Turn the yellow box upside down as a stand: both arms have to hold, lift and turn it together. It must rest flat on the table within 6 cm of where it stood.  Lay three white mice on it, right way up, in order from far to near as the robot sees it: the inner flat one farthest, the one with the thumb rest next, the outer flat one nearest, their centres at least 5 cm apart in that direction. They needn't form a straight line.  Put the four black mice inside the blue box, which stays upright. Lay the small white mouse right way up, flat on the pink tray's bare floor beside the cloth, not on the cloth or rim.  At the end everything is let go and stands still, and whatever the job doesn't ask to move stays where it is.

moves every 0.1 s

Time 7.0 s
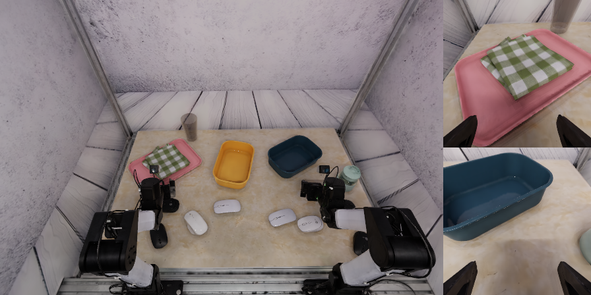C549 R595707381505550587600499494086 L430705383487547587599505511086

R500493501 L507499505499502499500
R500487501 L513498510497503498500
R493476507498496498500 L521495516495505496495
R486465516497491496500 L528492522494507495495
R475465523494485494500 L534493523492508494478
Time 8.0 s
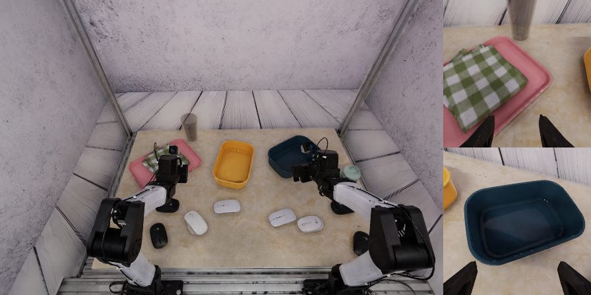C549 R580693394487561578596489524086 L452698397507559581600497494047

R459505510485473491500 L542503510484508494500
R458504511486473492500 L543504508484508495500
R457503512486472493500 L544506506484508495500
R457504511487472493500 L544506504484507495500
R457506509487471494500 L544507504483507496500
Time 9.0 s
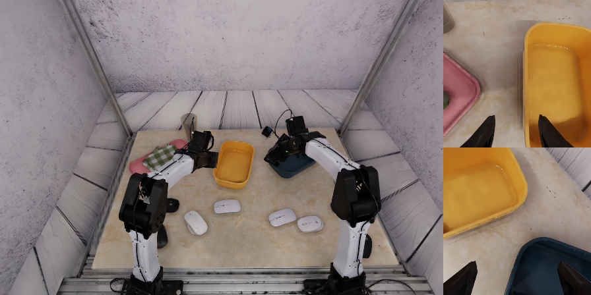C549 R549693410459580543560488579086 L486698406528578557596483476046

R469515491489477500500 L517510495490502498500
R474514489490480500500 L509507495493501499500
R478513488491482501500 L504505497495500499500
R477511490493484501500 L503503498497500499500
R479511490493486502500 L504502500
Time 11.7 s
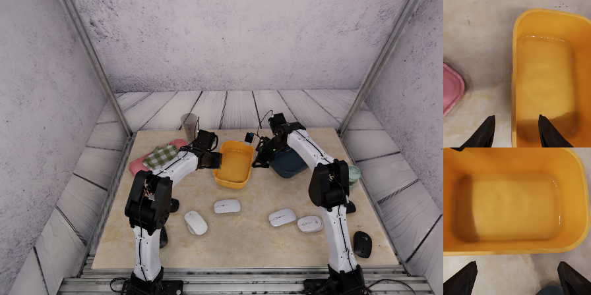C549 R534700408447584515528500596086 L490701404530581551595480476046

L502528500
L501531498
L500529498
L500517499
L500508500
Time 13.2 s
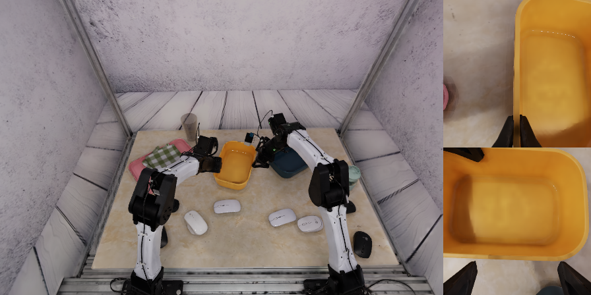C549 R534700408447584515528500596086 L491709406535579550592479468005

L486505517499526503496
L485504517499529503496
L488504515499531504496
L490504512498532503496
L493504509498532503496
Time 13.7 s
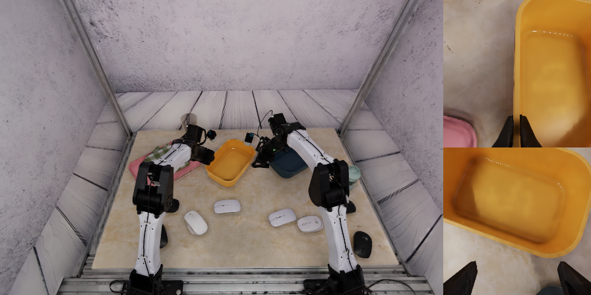C549 R534700408447584515528500596086 L486709417547579538579482441005

L495504506497532502496
L497504501497528502496
L497504497497524502496
L497504491496517501496
L497504490496511501496
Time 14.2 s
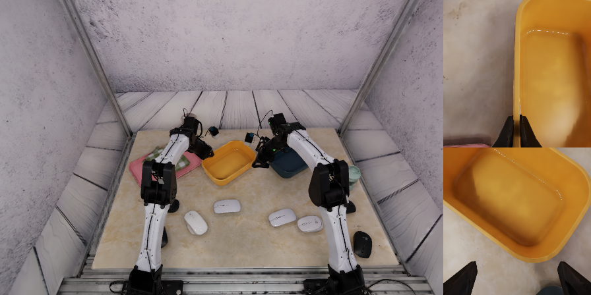C549 R534700408447584515528500596086 L486709421554580525561484422005

L496504489496507500540
L496504492497504500540
L497503495498503499528
L497500498
L498500499
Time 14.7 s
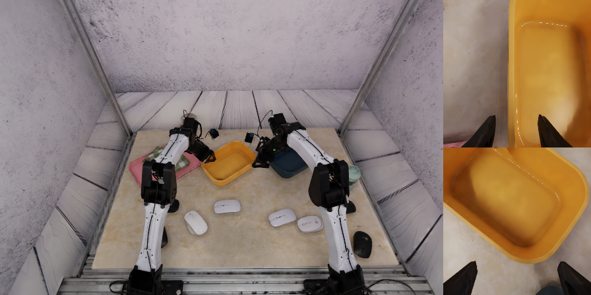C549 R534700408447584515528500596086 L485710419554581520557482420045

hold
L500498501
L502491501
L502485502
L500473501503500499500
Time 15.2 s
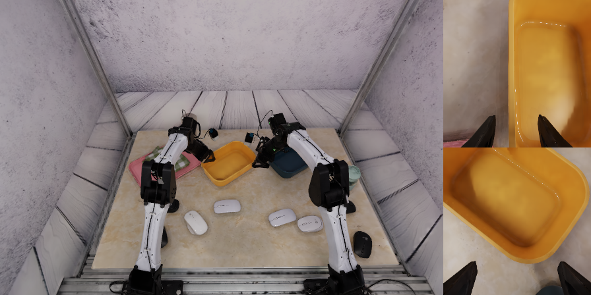C549 R534700408447584515528500596086 L485709419556581520557481420045

L499464500504501499500
L493467491505508498512
L487464486508515497512
L482470481511520495515
L481471478512523494509
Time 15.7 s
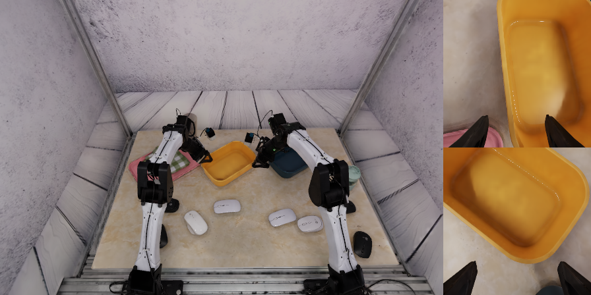C549 R534700408447584515528500596086 L480705415560578515545482413063

L484473475514524492514
L488475476515524492510
L494479479512519493506
L497479483512516493510
L498479485512513493510
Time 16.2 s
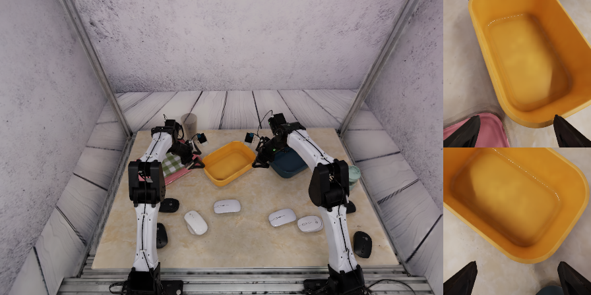C549 R534700408447584515528500596086 L475705409569572508523489403082

L497480485511512494505
L496479488511510494500
L498478492509507496500
L499481492507506496500
L500483492507505496500
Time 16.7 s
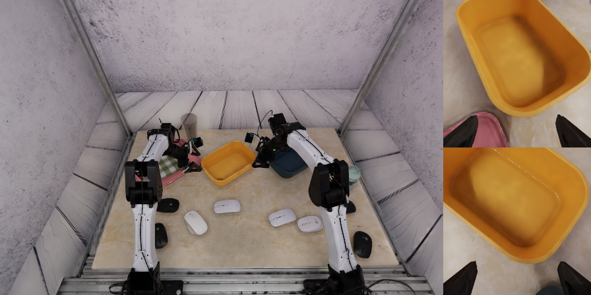C549 R534700408447584515528500596086 L473705407574567506513495401084

L500486491506505496500
L499487492505503497500
L500483496505502498500
L501481498505501498500
L502480499505501499500
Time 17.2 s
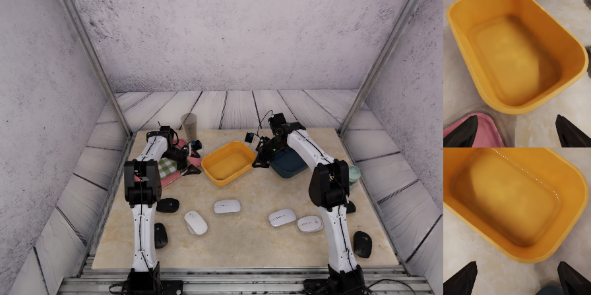C549 R534700408447584515528500596086 L472706405575566504509496401084

L501480499504500499500
L501481498504500499500
L501483498503500499500
L501488499
L501497500
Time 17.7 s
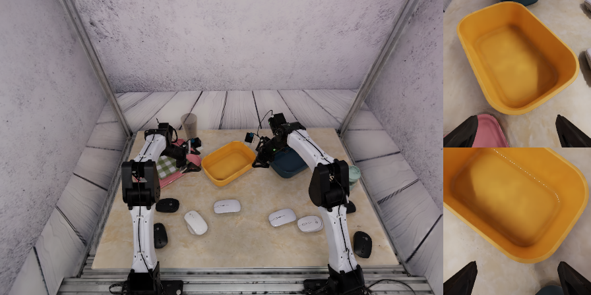C549 R534700408447584515528500596086 L473701405576565507509500400084

L500503500
L500503500
L500503500
L500503500
L500503500
L500503500
L500503500
L500503500
L500502500
L500502500
L500502500
L500502501
L500502501
L500502501
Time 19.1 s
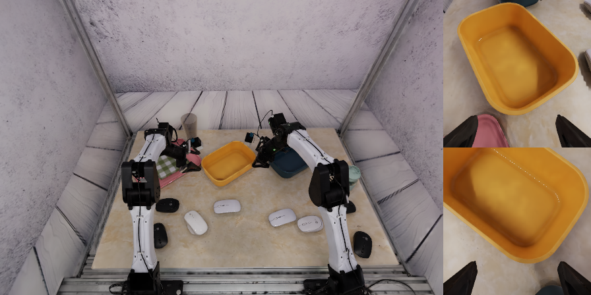C549 R534700408447584515528500596086 L473700405576565507509500400084

L500503500
L500503499
L500502499
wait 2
R500505503 L504506502
R501510506 L508510504
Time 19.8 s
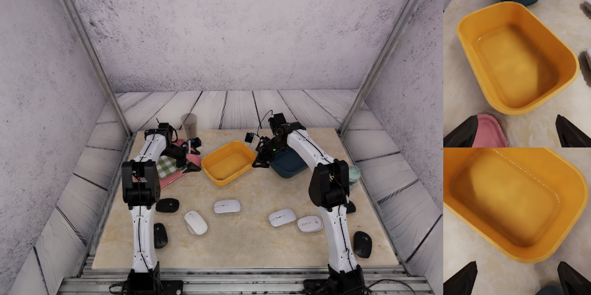C549 R534700408447584515528500596086 L473701405576565507509500400084

R500520508 L509518505
R499529509 L508525506
R498534507 L507525504
R499538504 L505523502
R499533503497500499500 L503515502
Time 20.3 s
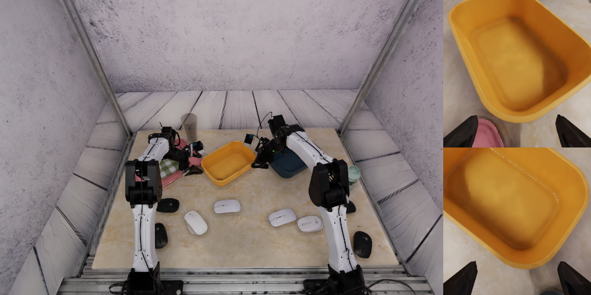C549 R534703410447583517528498596086 L474708406576565507509499400084

R499528503 L503508502
R500525502497500499500 L503504501
R500525501496500499500 L503504500
R500525500496500499500 L503504499
R500525500496500499500 L503504499
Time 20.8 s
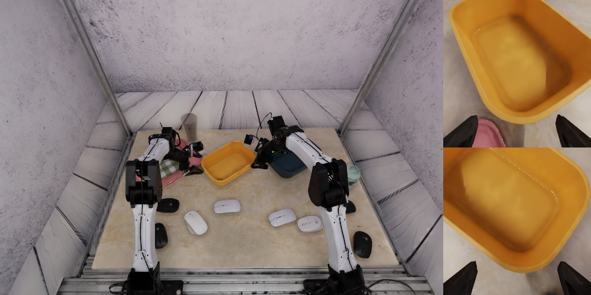C549 R534705410447583517528498596086 L474709407576564507510500400084

R496521501496500499500 L506503499
R493512502 L509500500
R487501502499499501500 L513498500501500500500
R483491502 L515497501
R480488497500497504490 L511494501502501499492
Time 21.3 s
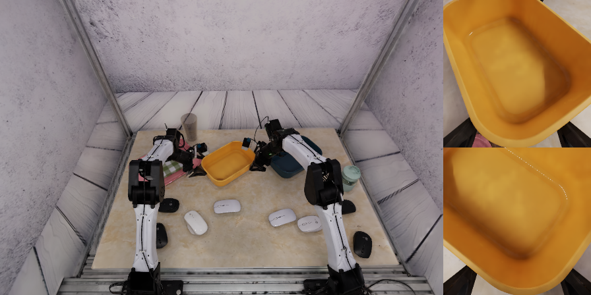C549 R532711412448584515528500596084 L478711406576564506509498400083

R480490492499496505490 L507489503503501498492
R477491488498494506490 L507488503504501497491
R472491484497492507494 L510486504504502496495
R472491484497492508500 L510486504504502496500
R472491485498492508500 L512486503504502496500
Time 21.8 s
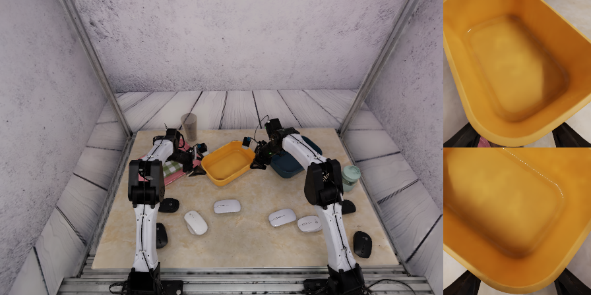C549 R533710412449584516529499596073 L478711406576565506510497400073

R471484485499492510500 L512480503505503493500
R470478485499492512500 L512474503505503490500
R470468485501492518500 L512465502506503483500
R469457486503491524500 L512456502507503477500
R470444486502491530500 L512447500505503473500
R470431487502490533500 L512440500503502473500
R470434489503490528500 L512445501504502479500
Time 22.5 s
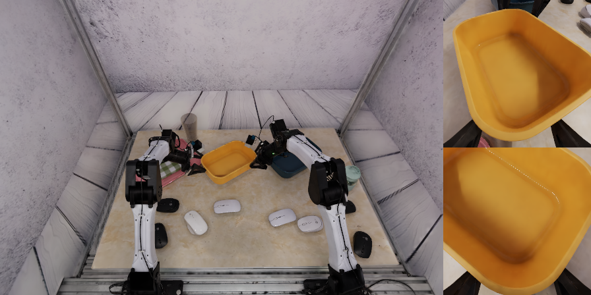C549 R532707412436575515529505596072 L478705405586550506510494401073

R471437488503491525500 L511448501503502483500
R472441488502491523500 L511449501502502485500
R473447487502492520500 L511453501503502488500
R473451487502491517500 L511461499503502490500
R473453487503491514500 L510468499504502492500
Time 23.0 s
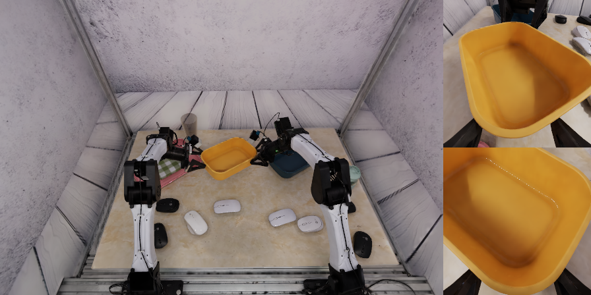C549 R532702412429568515528509595072 L478699406590543506510491401073

R473454487504491513500 L510470499504502493500
R473456487504491513500 L510471499504502493500
R473458487503492513500 L511471499505502494500
R474459487503492513500 L510472499505502494500
R474460487503492513500 L510473499505502495500
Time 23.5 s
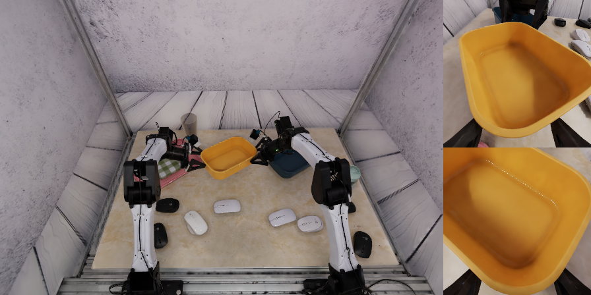C549 R532701412428568515528509595072 L478698406591541506511490401073

R474461487503492513500 L510474498505502495500
R474462487503491512500 L510474498505502495500
R474462487503491512500 L510475498505503495500
R474463487503491512500 L510476498505503495500
R474464486503492512500 L510476498505503495500
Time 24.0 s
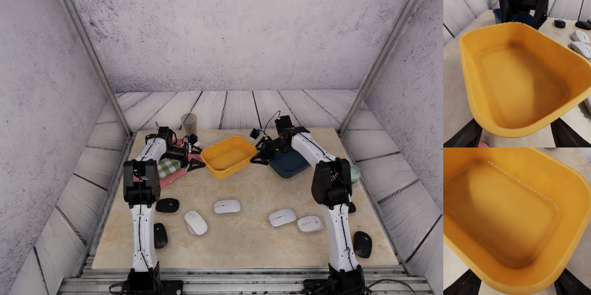C549 R532700413428568515528509595072 L478697406591541506511490401073

R474465486503492512500 L510477499505503495500
R474465486503492512500 L510477499505503495500
R474466486502492512500 L510477499505503496500
R474467486502491512500 L510477499505503496500
R475462487501492515500 L510472498503502494500
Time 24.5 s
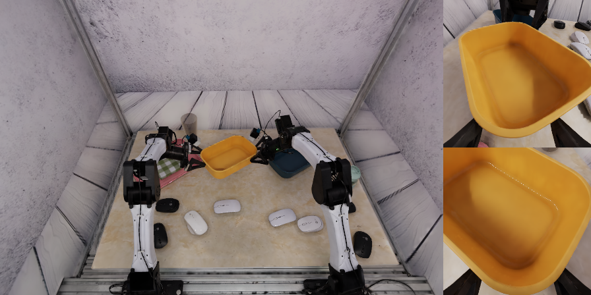C549 R532699413428567515528509596072 L478697406591540506511490401073

R476457488499492518500 L510467498501501492500
R477448488495492524500 L510457498496500489500
R478440489492493529500 L510448497491499487500
R478440487487494531500 L510442496487498487500
R479449484482494531500 L510444494483498486500
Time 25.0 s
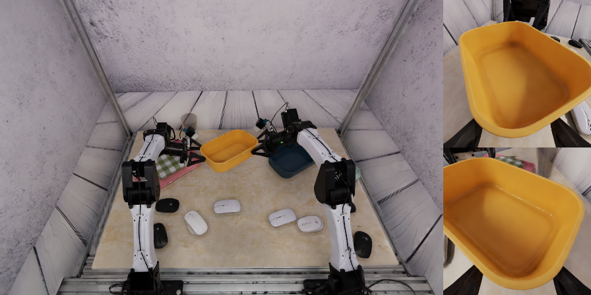C549 R532686415417554515528516595072 L479687407594533505513479403073

R480457481477494529500 L510450492479497487500
R480465480473494528500 L509454493477496489500
R480471479471494526500 L509460493474496490500
R481473478469495525500 L509462494474495492500
R482473479469495523500 L509466495474495493500
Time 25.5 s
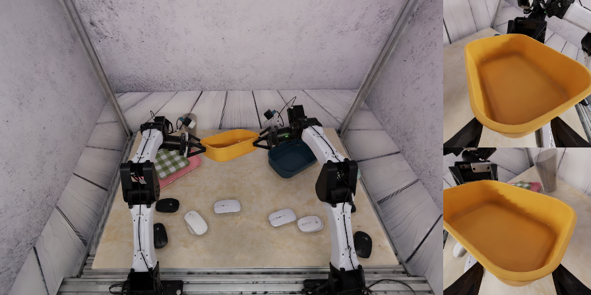C549 R533677414408537510527546585072 L480675406597523504516449415073

R483473479470495521500 L510472494473495494500
R483475479471495520500 L510474495474495496500
R484475479471495519500 L511475496475496498500
R485478479471496518500 L512480496475496499500
R487479479472496517500 L513484497476496499500
